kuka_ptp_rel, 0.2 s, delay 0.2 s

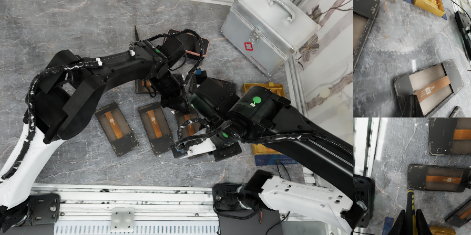R joints 43 69 53 -73 1 -63, 132 -181 117, 1 -2 -100, 96 28 0, 14. L joints -45 141 109 -44 50 34, 268 -143 21, -44 -62 -65, -87 12 48, 0. Camera -8 10 707, 34 -17 -93, -6 -99 15

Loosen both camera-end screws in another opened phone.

R: PTP_REL {A1 -0.15, A2 -0.68, A3 -0.55, A4 0.18, A5 -0.12, A6 23.70}
R: GRIP(0.0)
